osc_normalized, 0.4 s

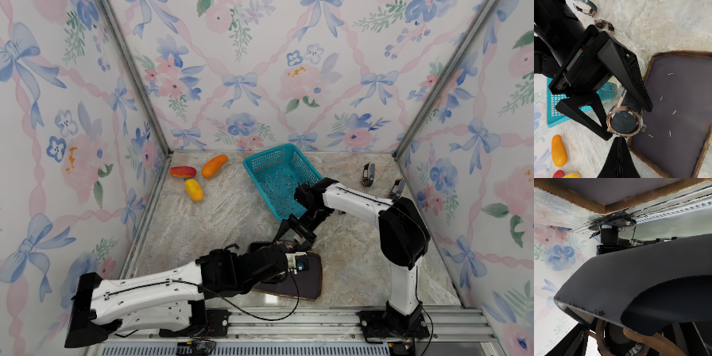R 175 36 175, -65 70 -29, -72 -69 -4, 67. L 146 60 209, 60 -47 -65, -78 -14 -61, 1. Camera -125 106 871, 63 -2 -77, 0 -100 2

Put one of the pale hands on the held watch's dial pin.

[0.000, 0.000, 0.000, 0.000, 0.000, 0.000, -0.33, 0.026, -0.017, -0.021, 0.090, 0.049, 0.047, 1.00]
